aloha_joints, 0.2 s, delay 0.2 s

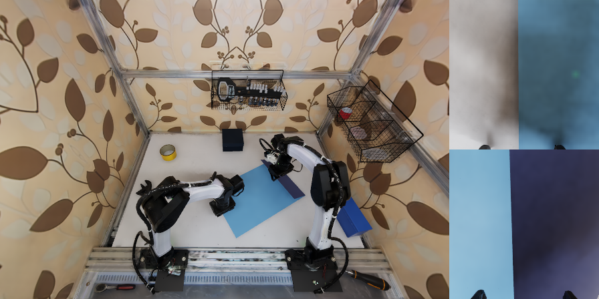R joints 13 114 91 -68 0 -16, 356 -217 76, -2 -1 -100, 49 -87 0, 50. L joints -51 104 65 -50 0 -80, 197 62 19, -1 1 -100, 49 -87 -1, 39. Camera -145 50 881, 64 0 -76, 0 -100 0
[-0.895, 1.823, 1.131, -0.878, 0.002, -1.396, 0.42, 0.232, 1.987, 1.581, -1.182, 0.004, -0.274, 0.54]

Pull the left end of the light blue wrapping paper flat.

[-0.895, 1.840, 1.094, -0.828, -0.001, -1.394, 0.36, 0.231, 1.991, 1.534, -1.136, 0.005, -0.269, 0.54]
